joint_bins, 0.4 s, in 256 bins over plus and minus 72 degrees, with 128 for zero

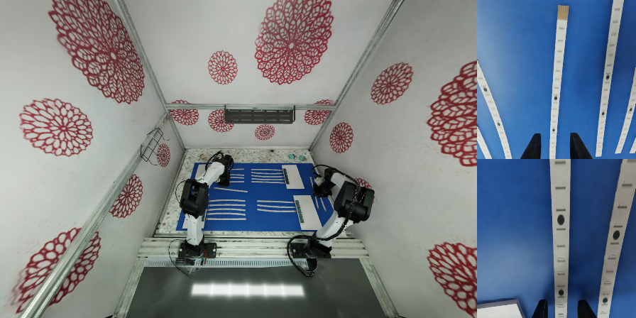R joints -25 111 73 -53 0 -16, 314 -453 21, 2 -1 -100, -16 -99 0, 23. L joints -20 115 92 -65 0 -106, 364 173 78, 5 -1 -100, 100 -8 5, 23. Camera -94 83 881, 65 0 -76, 0 -100 0

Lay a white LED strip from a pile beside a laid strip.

128 128 128 128 128 128 64 128 129 131 127 128 129 64
